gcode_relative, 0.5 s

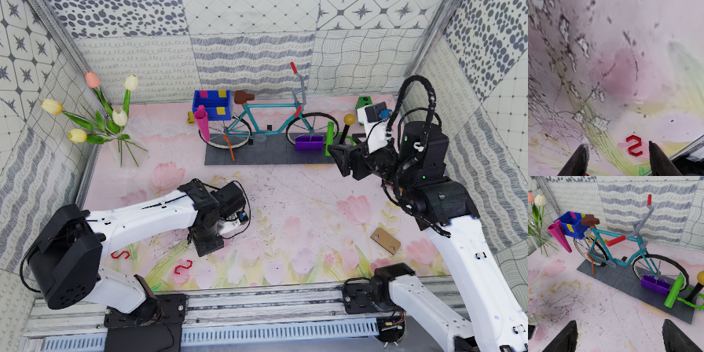R 282 -195 315, 77 50 -39, 48 -86 -16, 66. L 159 153 65, 5 17 -98, -92 -38 -12, 47. Camera -117 2 858, 51 -2 -86, -5 -100 -1

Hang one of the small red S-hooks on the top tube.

T1 G91 G1 X1.1 Y0.1 Z1.6 A0.0 B-0.6 C0.0 S66.2
T2 G91 G1 X-9.4 Y14.7 Z-1.3 A1.7 B3.0 C4.1 S48.0
